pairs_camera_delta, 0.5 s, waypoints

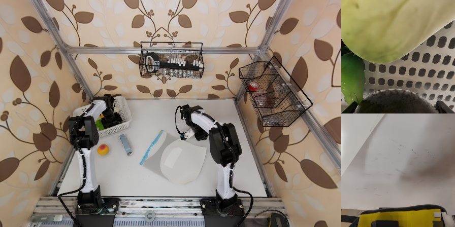R 193 123 926, 47 45 76, -26 -75 61, 69. L -376 86 1025, 1 62 78, 85 -42 32, 72. Camera 882, -1 -63 -78

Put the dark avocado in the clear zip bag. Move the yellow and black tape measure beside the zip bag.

R: position x=-62 y=-37 z=+31 rotation rx=-0.3 ry=-8.9 rz=-9.8 grip=-5 | L: position x=+0 y=+0 z=+0 grip=-4
